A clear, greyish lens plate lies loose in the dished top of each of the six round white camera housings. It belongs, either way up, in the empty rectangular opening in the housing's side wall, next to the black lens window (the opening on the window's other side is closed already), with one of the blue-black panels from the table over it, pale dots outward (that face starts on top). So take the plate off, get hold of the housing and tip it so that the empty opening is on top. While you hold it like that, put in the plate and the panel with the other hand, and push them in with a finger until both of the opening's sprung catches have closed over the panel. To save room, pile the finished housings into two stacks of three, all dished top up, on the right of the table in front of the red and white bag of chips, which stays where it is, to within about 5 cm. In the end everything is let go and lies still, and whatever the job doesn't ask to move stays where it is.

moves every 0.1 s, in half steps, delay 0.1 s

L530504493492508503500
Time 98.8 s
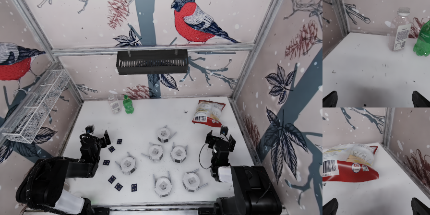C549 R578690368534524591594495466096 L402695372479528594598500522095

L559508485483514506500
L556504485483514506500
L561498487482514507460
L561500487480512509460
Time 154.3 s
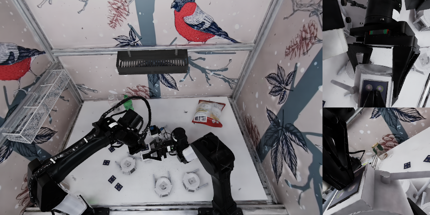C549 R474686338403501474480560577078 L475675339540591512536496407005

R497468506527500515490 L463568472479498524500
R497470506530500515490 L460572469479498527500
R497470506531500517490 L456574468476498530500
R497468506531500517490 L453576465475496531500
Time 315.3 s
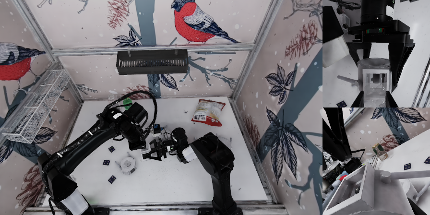C549 R473685338404500474479559578078 L474670339529596507527499404027

R501496501
R500496500
R500496500
hold
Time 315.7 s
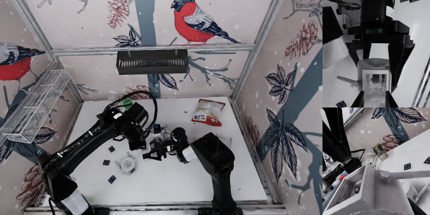C549 R473685338404500474479559578078 L475670339529596507527499404027

hold
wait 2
L500506500
L501512501
L503516500
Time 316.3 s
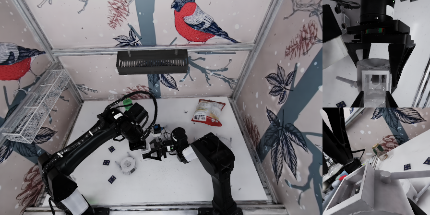C549 R473685338403500474479558579078 L475670339528596506527498404027

L504508501
L503506503
L501504501
L500504500
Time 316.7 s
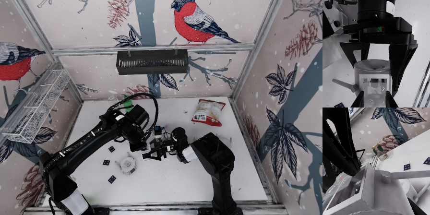C549 R473685339403500474479558579078 L475673339528596506527498404027

hold
L501494501
L500494500
L500494500
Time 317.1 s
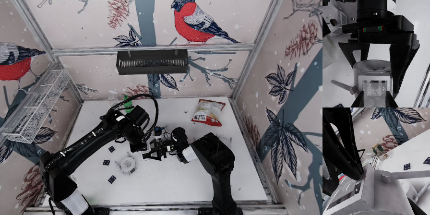C549 R473685339403500474479558578078 L475674339528596506527498404027

L500494500
L500494500
L500494500
L499494499
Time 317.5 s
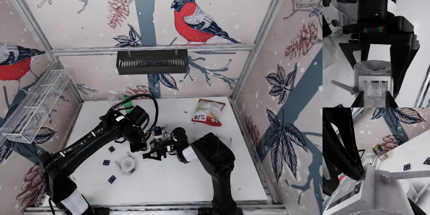C549 R473685339403500474479558579078 L475674339528596506527498404027

L499496499
hold
hold
hold
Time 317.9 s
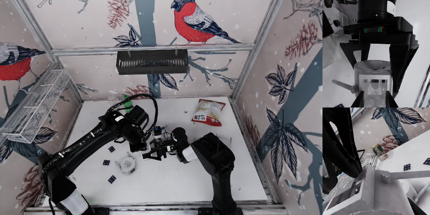C549 R473685339403500474479558579078 L475673339529596507527499404027

hold
L500500500499500501514
hold
hold
L500500500499500501491
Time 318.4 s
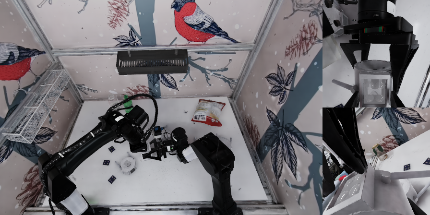C549 R473685338403500474479558579078 L475673339529596507527499404040

L500500500499500501491
L501500501499500501495
hold
hold
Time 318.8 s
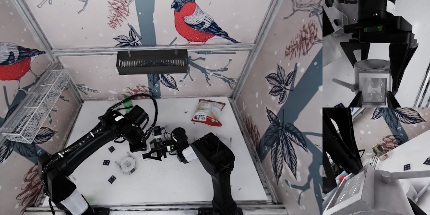C549 R473685338403500474479558579078 L475673339528596507527499404032

L501506501
L500504500
L500500500
L500490500
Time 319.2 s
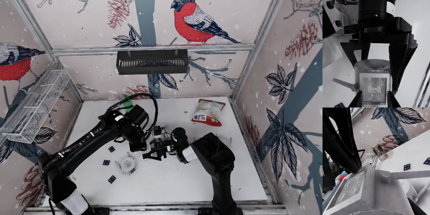C549 R473685338403500474479558579078 L475672339528596507527499404032

L499482499
L494466503503484500500
L489456503506468500500
L472460512507456499512
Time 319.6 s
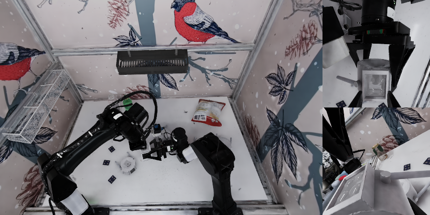C549 R473685338403500474479558579078 L475669340528596509530500405032

L455466517510450499512
L438482523513446496507
L431498525514444494500
L431516530514442494500
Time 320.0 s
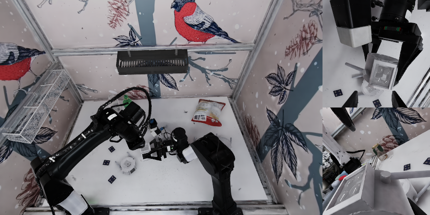C549 R473685338403500474479558579078 L471665340526595516547502412043

L442522536518442493500
L448526539518444493500
L449526540521444493500
L449524543523442491500
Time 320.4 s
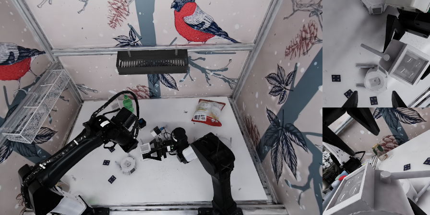C549 R473685338403500474479558579078 L460671342519595527572506430043

L451524541525442491500
L451526541525442491500
L451526541525442491500
L448526541525440491500
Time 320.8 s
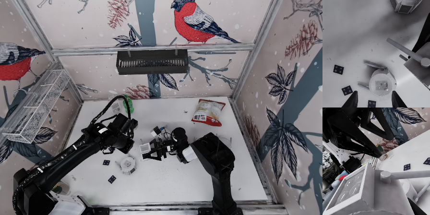C549 R473685338403500474479558579078 L452678345510593536587509452043

L448528541524440493500
L448528539524440493500
L448528539524440493500
L447530537525442494500
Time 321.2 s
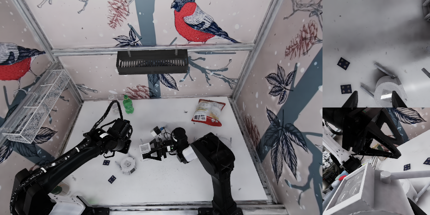C549 R473685338403500474479558579078 L445686348500590543597511478043

L445532536525440494500
L445534536525440494500
L445536533524440496500
L445542533523440497500
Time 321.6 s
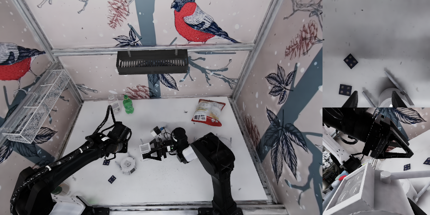C549 R473685338403500474479558579078 L438692351489587549599509505043

L444548532521440498500
L444550529521440498500
L442548527521440498500
L442548524521440498500
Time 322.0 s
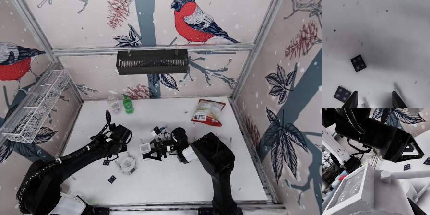C549 R473685338403500474479558579078 L432700354477584549594507532043

L444548523521442498500
L455532517517456500500
L459530513516460501500
L462526510514464503500
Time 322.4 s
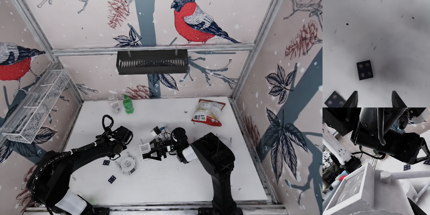C549 R473685338403500474479558579078 L427707356466582547584503554043

L462530507513464504500
L465526505510472504500
L470520504509480506500
L475518503507488504500
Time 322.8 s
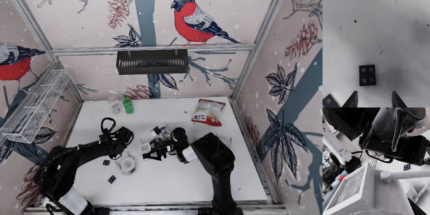C549 R473685338403500474479558579078 L425711357461580545576500565043

L476520502504492507500
L476520496501494507500
L476522496501494507500
L476522496501494507500
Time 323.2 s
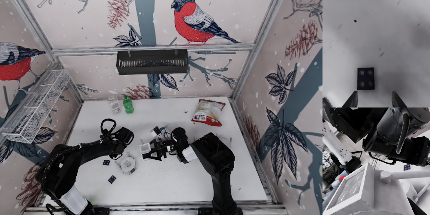C549 R473685338403500474479558579078 L424713358460580545574499567043

L476522496500494508500
L477516495500496508500
L477510495501496507500
L477506495501496507500
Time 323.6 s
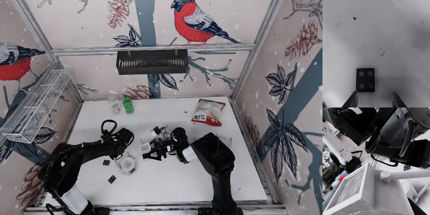C549 R473685338403500474479558579078 L424715358460580545574499568043

L477506495501496507500
L479506493500496508500
L482504493501498507500
L489502497
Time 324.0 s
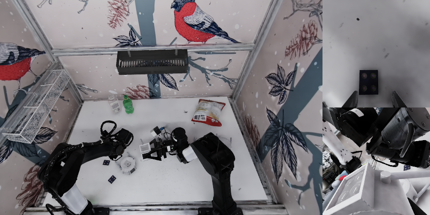C549 R473685338403500474479558579078 L422716358458579545573500569043

L493500499
hold
hold
hold
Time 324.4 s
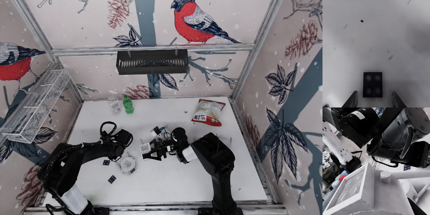C549 R473685338403500474479558579078 L421716358457578545572500569043

hold
L494506503
L487510504499498499500
L483514506
L490514504
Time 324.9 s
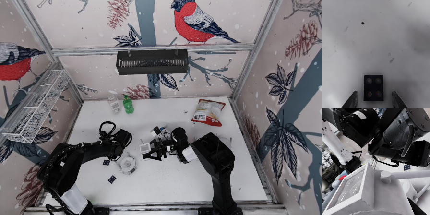C549 R473685338403500474479558579078 L420716358456578545572500570043

L500520500
L506524497
L506524497
L506524497
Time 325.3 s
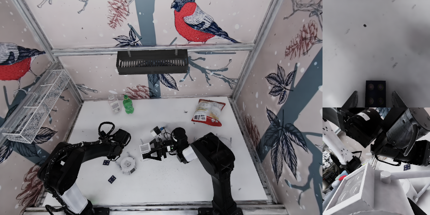C549 R473685338403500474479558579078 L418718359456578545571500570043

L506524497
L506522497
L504518496
L506512497
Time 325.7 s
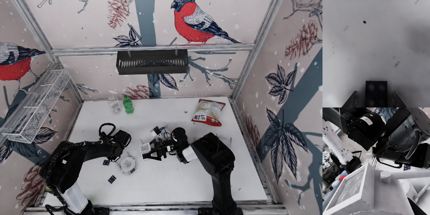C549 R473685338403500474479558579078 L418720359456578545571500570043

L506510497
L506510497
L506510497
L504510496
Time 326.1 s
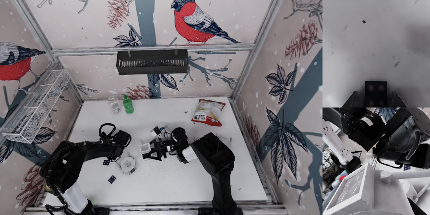C549 R473685338403500474479558579078 L418720359456577545571500570043

L504508496
L504506496
L503506497
L503506497
L503506497
L503506497
L503506497
L501506496
L501506496
L501506496
L501504496
L500504497
L500504497
L500504497499500501479
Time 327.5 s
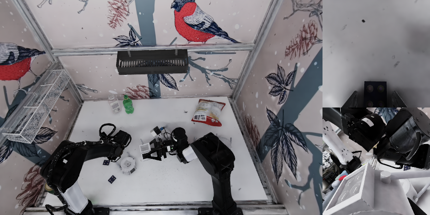C549 R473685338403500474479558579078 L418721359456578545571500570043

L501504496499500501479
L499504496497500500488
L499504496497500500495
L500504494497500500495
